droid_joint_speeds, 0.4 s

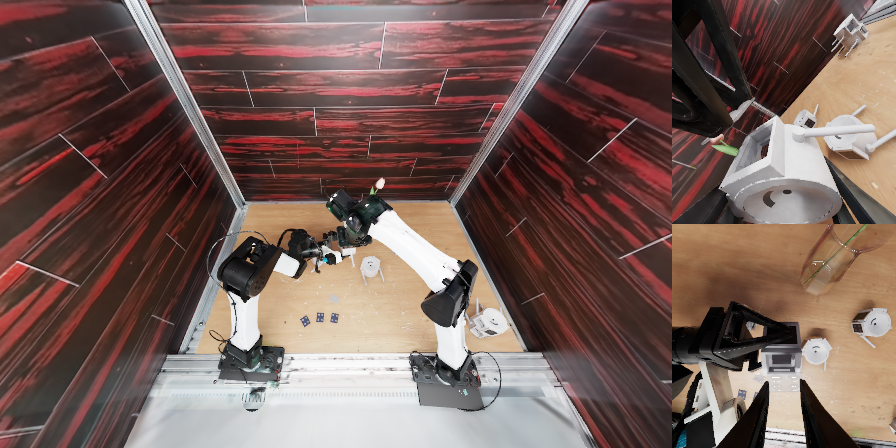R joints 46 118 125 -81 11 33, 329 -2 220, 33 6 -94, 19 -98 0, 32. L joints -22 117 46 70 55 55, 361 9 150, 21 -98 0, -57 -12 -81, 72. Camera -58 26 795, 63 4 -78, 5 -100 -1

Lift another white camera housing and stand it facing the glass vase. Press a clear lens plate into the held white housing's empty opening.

[-0.02, 0.02, -0.05, 0.07, -0.03, 0.03, 0.78, 0.00, 0.00, 0.00, -0.01, 0.00, 0.00, 0.67]
